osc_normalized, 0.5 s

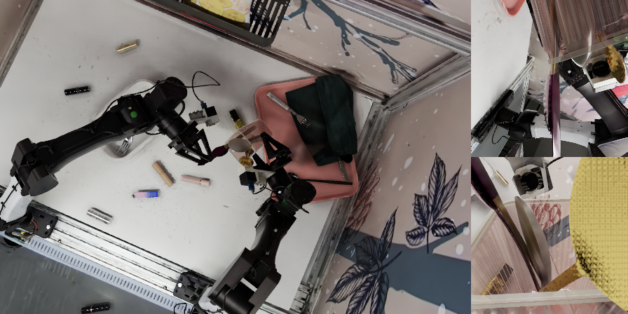R 455 -260 149, 59 80 -10, 59 -35 73, 67. L 363 -151 194, -38 -90 -23, 25 -34 91, 48. Camera 321 -254 1115, 8 4 -100, 39 -92 0

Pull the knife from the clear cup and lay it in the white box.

[0.000, 0.000, 0.000, 0.000, 0.000, 0.000, 0.40, 0.000, 0.002, 0.001, 0.000, 0.000, 0.000, -0.08]
